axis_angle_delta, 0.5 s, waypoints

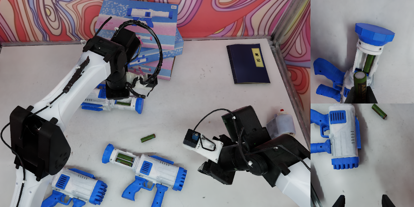R 208 -163 138, 19 41 -89, 90 -43 0, 45. L 450 73 102, 17 0 -99, -98 -6 -17, 13. Camera 20 -17 795, 49 -3 -87, -3 -100 2

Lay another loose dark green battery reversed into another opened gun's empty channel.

right position: 0.0 0.0 0.0; rotation: 0.80 0.25 0.54 0.1; gripper: 4.5
left position: 1.2 -0.8 -2.6; rotation: -0.07 0.05 -1.00 14.1; gripper: 0.0
